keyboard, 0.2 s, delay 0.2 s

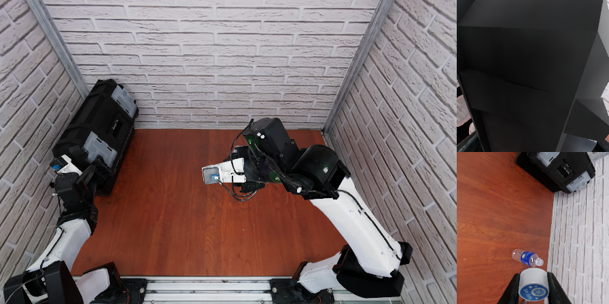R 9 481 342, -56 66 49, -13 -66 74, 29. L -477 677 481, -32 20 93, 82 -43 38, 92. Camera 893, 1 78 63, 100 -2 0

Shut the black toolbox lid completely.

R> x12 L> a14 f7 l8
